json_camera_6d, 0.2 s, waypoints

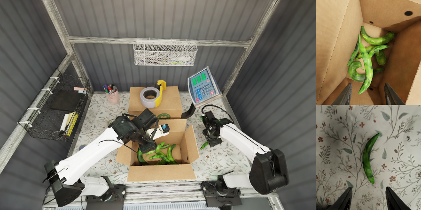R 322 212 859, 22 46 86, 34 79 -51, 53. L -28 185 678, 35 47 81, 36 73 -58, 51. Camera 897, 3 -63 -77
{"right": {"position": [0.322, 0.212, 0.859], "rotation": [0.912, -0.409, -0.019, 0.342, 0.788, -0.511], "gripper": 0.053}, "left": {"position": [-0.028, 0.185, 0.678], "rotation": [0.865, -0.494, -0.088, 0.359, 0.731, -0.580], "gripper": 0.051}}

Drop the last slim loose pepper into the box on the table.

{"right": {"position": [0.332, 0.217, 0.874], "rotation": [0.896, -0.440, -0.056, 0.348, 0.776, -0.525], "gripper": 0.054}, "left": {"position": [-0.022, 0.184, 0.680], "rotation": [0.863, -0.496, -0.094, 0.359, 0.733, -0.577], "gripper": 0.054}}
